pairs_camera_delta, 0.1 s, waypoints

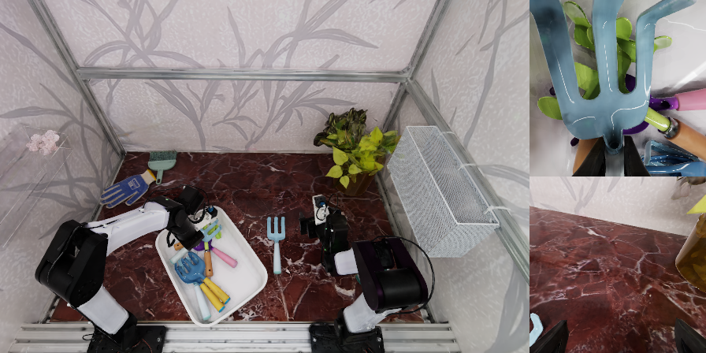R 176 125 945, -16 -48 86, 97 -22 6, 94. L -238 218 907, 7 54 84, 71 56 -42, 17. Camera 884, 1 -64 -77

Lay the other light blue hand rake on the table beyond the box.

R: position x=+0 y=+0 z=+0 | L: position x=+1 y=-41 z=-55 rotation rx=+1.0 ry=+0.1 rz=-1.0 grip=-17
